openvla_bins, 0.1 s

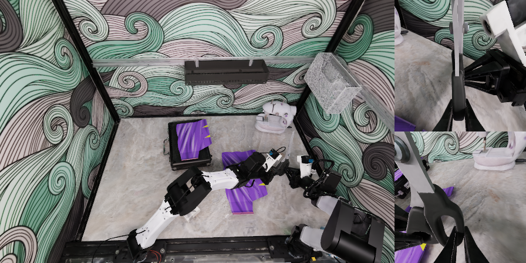R 417 177 879, -39 -37 84, 92 -8 38, 10. L 359 180 862, 89 5 45, 36 52 -77, 16. Camera 884, -1 -64 -77

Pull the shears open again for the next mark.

128 128 128 128 128 129 0 125 127 125 123 120 140 0
